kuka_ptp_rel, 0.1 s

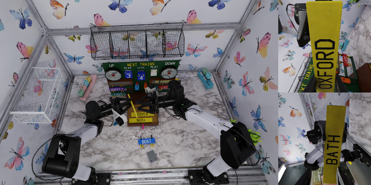R joints 30 94 65 14 -63 87, 289 37 289, -8 99 -11, -19 -12 -98, 43. L joints -12 89 36 61 60 68, 325 86 258, 29 -95 7, -22 -14 -97, 29. Camera -89 36 945, 57 0 -82, -3 -100 -2

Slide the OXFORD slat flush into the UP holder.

R: PTP_REL {A1 -0.47, A2 -0.15, A3 0.24, A4 -0.95, A5 -0.51, A6 -0.61}
R: GRIP(43.9)
L: PTP_REL {A1 -0.19, A2 0.41, A3 0.17, A4 -0.06, A5 -0.16, A6 0.06}
L: GRIP(17.7)
